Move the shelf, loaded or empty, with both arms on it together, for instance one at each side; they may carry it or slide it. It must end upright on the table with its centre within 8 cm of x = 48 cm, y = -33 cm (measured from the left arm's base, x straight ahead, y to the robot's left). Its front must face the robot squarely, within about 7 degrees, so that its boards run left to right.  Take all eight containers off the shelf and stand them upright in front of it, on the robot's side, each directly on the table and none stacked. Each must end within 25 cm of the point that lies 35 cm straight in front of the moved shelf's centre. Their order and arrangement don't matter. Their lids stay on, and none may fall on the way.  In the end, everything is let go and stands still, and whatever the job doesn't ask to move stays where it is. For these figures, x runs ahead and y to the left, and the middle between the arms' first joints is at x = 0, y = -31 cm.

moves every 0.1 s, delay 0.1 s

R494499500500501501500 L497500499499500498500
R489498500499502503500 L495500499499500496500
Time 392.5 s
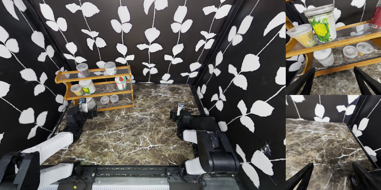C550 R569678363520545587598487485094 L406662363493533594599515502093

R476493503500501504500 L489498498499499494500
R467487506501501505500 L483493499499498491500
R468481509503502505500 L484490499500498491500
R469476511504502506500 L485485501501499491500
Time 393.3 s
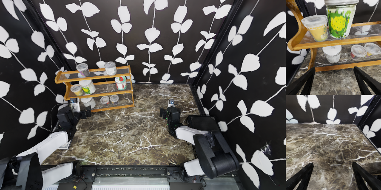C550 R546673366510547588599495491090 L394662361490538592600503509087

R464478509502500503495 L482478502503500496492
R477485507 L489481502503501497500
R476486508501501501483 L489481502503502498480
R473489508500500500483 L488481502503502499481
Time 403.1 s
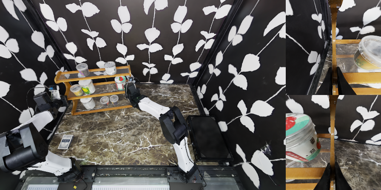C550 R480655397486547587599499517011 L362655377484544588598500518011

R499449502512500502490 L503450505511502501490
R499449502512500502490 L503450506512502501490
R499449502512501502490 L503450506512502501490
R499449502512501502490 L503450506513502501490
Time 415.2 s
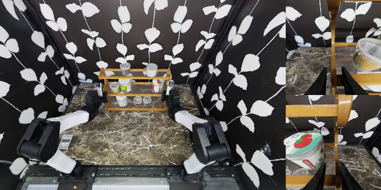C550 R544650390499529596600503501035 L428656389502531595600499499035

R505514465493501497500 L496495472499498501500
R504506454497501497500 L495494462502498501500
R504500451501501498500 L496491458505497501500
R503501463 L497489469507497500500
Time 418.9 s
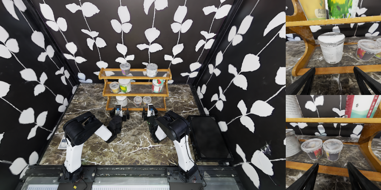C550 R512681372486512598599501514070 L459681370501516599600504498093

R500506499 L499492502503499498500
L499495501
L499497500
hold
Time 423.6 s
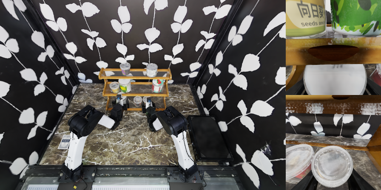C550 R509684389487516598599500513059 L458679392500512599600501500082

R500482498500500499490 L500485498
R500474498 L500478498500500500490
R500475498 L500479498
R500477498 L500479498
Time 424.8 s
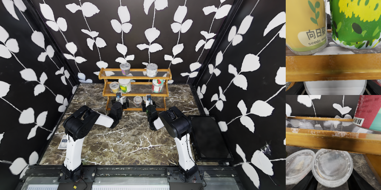C550 R510679389487517598599498513059 L458674392500514599600502500082

R500496500
R500496501
R500497500
hold
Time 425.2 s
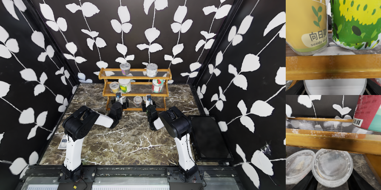C550 R510678389487516598599499513059 L458674392500514599600502500082

hold
hold
hold
L501502500
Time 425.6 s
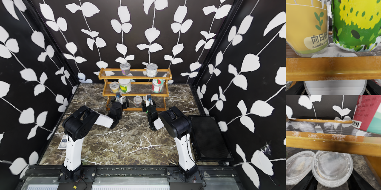C550 R510677389487515598599499513059 L458673392500512599600501500082

L501502500
L500502500
R502498496 L499501496500499500490
R503496491 L499499491
R508493478501503501490 L498499479500498499490
R511489468502505501490 L497495469
R508489474502505502490 L500489475502498498490
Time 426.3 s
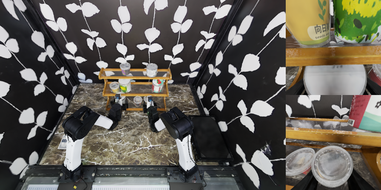C550 R513677383489517598599498511059 L457677386500516599600503500082

R508491473503506502490 L500486474503497497490
R513493472503509503490 L498489473503495497490
R518499466501510502490 L496496466501494498490
R519500464501511503490 L496495464500493498490
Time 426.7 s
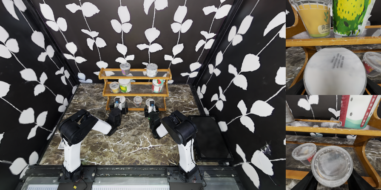C550 R516676374494516599600498507059 L457675378499515599600503500082

R520499464501512503490 L494492464499492498490
R522501463501513503490 L491489464499491498490
R516500475501510503490 L491492475499492499490
R516502475501511503490 L491498477498492500490
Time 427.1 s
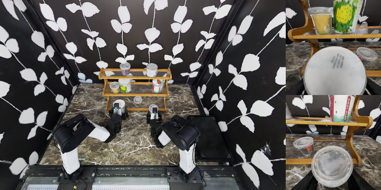C550 R521677361503517599600498498059 L458672367496514599600501504082

R517504471500512502490 L491503475497492501490
R520509463499513501490 L491503469497493501490
R516506473499511501490 L493501477498494500490
R516507474499511502490 L493509483499495500490
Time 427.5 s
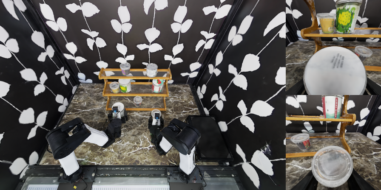C550 R526679350512517598599498488059 L457671358493515599600499507082

R515508474499511502490 L493517487499496500490
R514511471498510501490 L495523487499497501490
R511516478498507500490 L497527490498498502490
R509518485498505500490 L497527494498498502490
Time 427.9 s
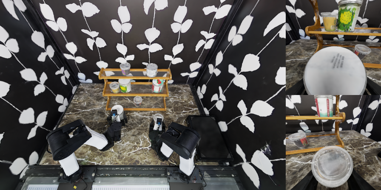C550 R528679343518517597598502481059 L457674355492514599600498509082

R506517490498504499490 L496522496498498502490
R504519494498502498490 L496519497499498502490
R502517496 L497517497499498502490
R502518497498501498490 L497518497498498502490
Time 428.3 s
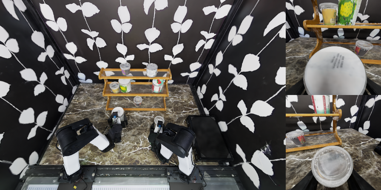C550 R529683341520518596598502480059 L457679355492514599600498509082

R502516497 L496518496498498503490
R502515497498501498490 L496517496497498503490
R502516497498501496490 L496517496497498504490
R501515498497501496490 L496516496497498504490
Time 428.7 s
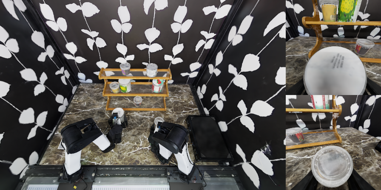C550 R530686341520518596598502479059 L457681355492515599600498509082

R501512498498501496490 L496515496497498504490
R500508498498501497490 L496513496497498504490
R501509498498501497490 L496511497497498503490
R501509498498501497490 L496511497497498503490
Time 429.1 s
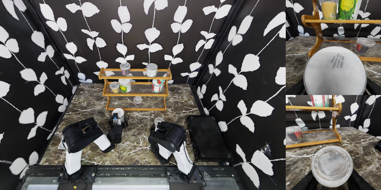C550 R530687341520518596598501479059 L456682355491515599600499509082

R501509498498501497490 L497511497497498503490
R500508499498500497490 L497511497497498504490
R500505499 L497510497498499503490
R501503499 L498506498
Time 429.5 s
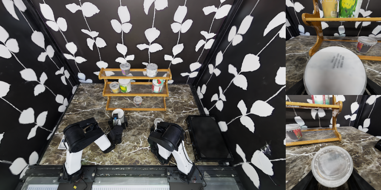C550 R530688340521519596598499479059 L456684354490516598599500510082

R501502499 L498503499
R501502499 L499503499
R501502499 L499503500
R501502499 L499503500
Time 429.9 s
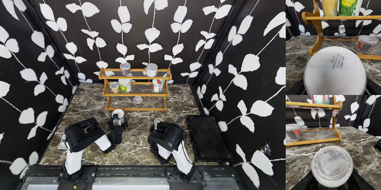C550 R530688340521519596598499479059 L456684354490516598599500511082

R501502499 L499503500
R501502499 L499502499
R501502499 L499502499
R501502499 L499502499
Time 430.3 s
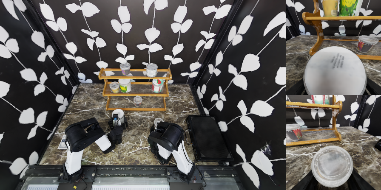C550 R530688340521519596598499479059 L456684354489516598599500511082

R501502499 L499502500
R501502499 L499502500
R501502499499500499536 L499502500499500502514
R500502500499500499536 L500502499499500502512
R500501500499500499524 L500502499499500501510
R498498501
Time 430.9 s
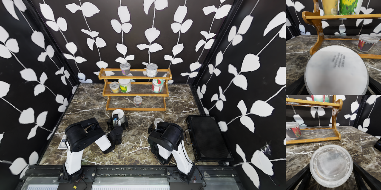C550 R530689340521520596598497479092 L455684354489517598599501511092

R498497502
R498496502 L501498501
R499496497502502502500 L500497498
R501496491502503501500 L500497494500499500500
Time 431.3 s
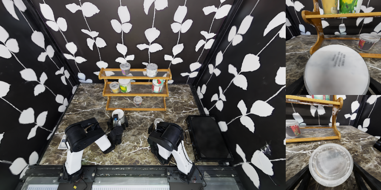C550 R531690340522521595598495479092 L455685354489517598599502511093

R502495479500503497500 L500496486
R504493469499504494500 L501494479
R505481468498504494500 L503490476500500499500
R506472472497504494500 L503487478500501499500
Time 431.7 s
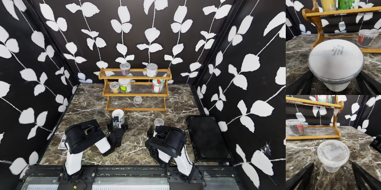C550 R528688333520520596598493481092 L456686349489519598599506510093

R511475479496505493500 L502487483499501499500
R506479489495504493500 L500484487497503500500
R497483497495503494500 L500480490495506501500
R489479502496501497500 L501477491494509501500
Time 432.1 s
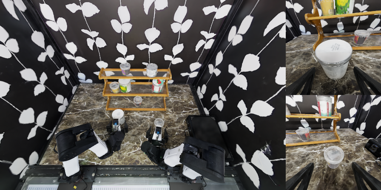C550 R525676329521522595598496480092 L456681343492521598600507507093

R481481510498500500500 L503474494493512501500
R476487518499499500500 L502474498492514501500
R471494525499499501500 L502472500492515501500
R477497521 L501482501493511502500
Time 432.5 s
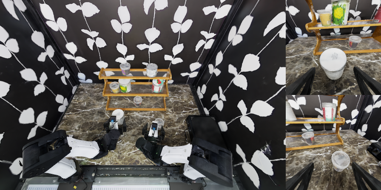C550 R519671331520522595598497480092 L456671342501523597600503498093

R475496525500498502494 L501485508494510503492
R472495528501498503494 L501483517496509502492
R467497534500498502500 L498472526499508499500
R464497537501496503500 L499464531502507496491
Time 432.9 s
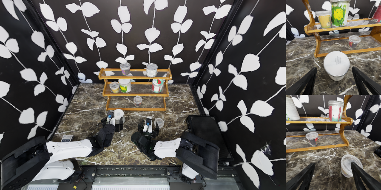C550 R511671339519523595598497481087 L453667345506530595600505492085

R465497537503494504500 L500465534503508496491
R466500537503493503500 L499468535503508497495
R467505537505490503500 L498470537504509497494
R467507538506488503500 L498472538505511498494
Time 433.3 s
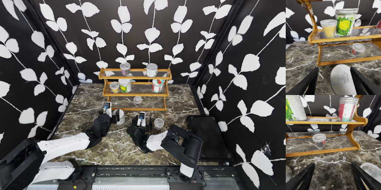C550 R500674350514523596599497486087 L448659358509529595600502491074

R471509536507488503500 L499475537505512498500
R475508533507489503500 L501476533506512498500
R478503530507490503500 L505474529507512497500
R482501526506492503500 L506474525508511497500
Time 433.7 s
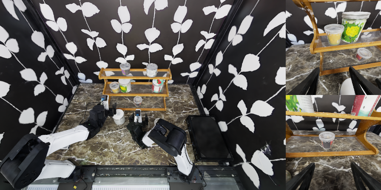C550 R494681359506521598600496495087 L444658368513530595599502486071

R486500522505493503500 L506474522508509497500
R490499517504495503500 L506475517508508497500
R494499515503497502500 L507476515508506497500
R496499514502498502500 L506477515507504498500
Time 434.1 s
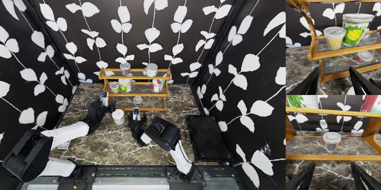C550 R491683364501519598600497500087 L444657372518529594598501481071

R497499515 L505477515507503498500
R499500515 L504477516507502498500
R499501514 L502479514507501498500
R500500513 L503480513507501498500
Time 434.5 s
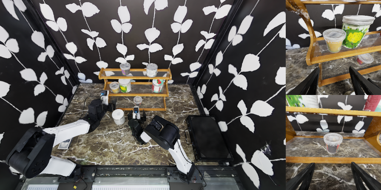C550 R491684366501519598600497500087 L444657375519529594598501480071

R500499512501500501500 L503480513507501498500
R500497510 L503478512507501498500
R499498509 L503476510507502498500
R500500507 L502476508507502498500
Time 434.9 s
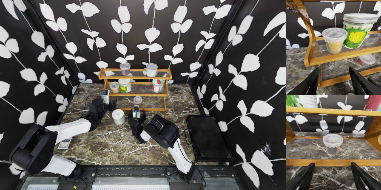C550 R490683368501518598600498500087 L444657376518529594598501481071

R500501506 L502478507507502498500
R501502506 L503478507507502498500
R501502506 L503478507507502498500
R501502505 L503480506506502498500
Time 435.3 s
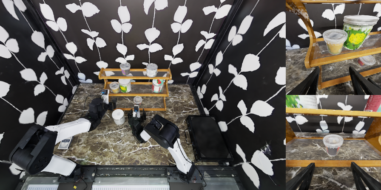C550 R491683369501518598600498499087 L444655377519527594598501480071

R500501503 L502485504505501498500
L501492501503501499500
R499498500 L501496500
hold
